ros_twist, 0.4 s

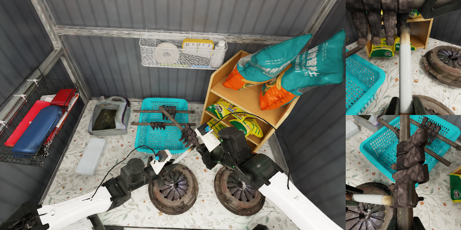R 281 -81 264, 55 51 -66, 68 -73 1, 16. L 244 20 191, 56 -79 -25, -81 -58 2, 15. Camera -47 17 871, 62 2 -78, 6 -100 2

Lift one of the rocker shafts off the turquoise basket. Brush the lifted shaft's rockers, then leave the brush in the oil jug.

right_twist: {linear: {x: 0.001, y: 0.000, z: 0.001}, angular: {x: 0.00, y: 0.00, z: 0.00}}
right_gripper: {position: 0.000}
left_twist: {linear: {x: -0.006, y: 0.009, z: 0.011}, angular: {x: -0.04, y: -0.03, z: 0.02}}
left_gripper: {position: 0.000}
